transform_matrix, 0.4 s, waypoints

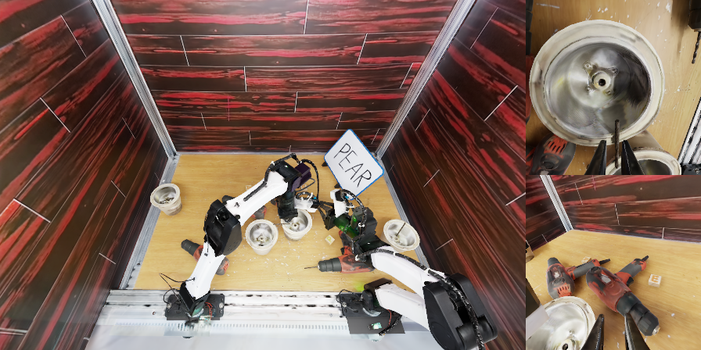R 311 -156 165, 80 55 -23, 53 -83 -17, 19. L 267 -27 144, -11 -11 -99, -99 -6 11, 12. Camera -134 62 897, 63 0 -78, 0 -100 -1
right matrix: 0.287 0.528 0.799 0.311 -0.009 -0.833 0.553 -0.156 0.958 -0.166 -0.234 0.165; gripper: 0.019
left matrix: 0.067 -0.992 -0.109 0.267 -0.993 -0.056 -0.105 -0.027 0.098 0.115 -0.988 0.144; gripper: 0.012

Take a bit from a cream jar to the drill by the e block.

right matrix: 0.287 0.534 0.796 0.312 -0.008 -0.829 0.559 -0.175 0.958 -0.166 -0.234 0.165; gripper: 0.018
left matrix: 0.065 -0.992 -0.107 0.263 -0.993 -0.053 -0.106 -0.029 0.099 0.113 -0.989 0.129
